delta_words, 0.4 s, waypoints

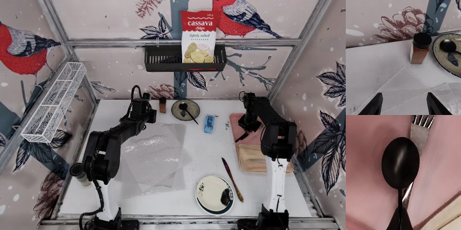R 416 852 591, 18 98 1, 69 -11 -71, 5. L -131 761 656, 16 58 80, 98 0 -19, 62. Camera 887, 0 77 64, 100 0 0

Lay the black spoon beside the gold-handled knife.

R left 46 up 34 near 68 tipaway 9 ccw 30 tipleft 2 close 5 L tipaway 0 open 1
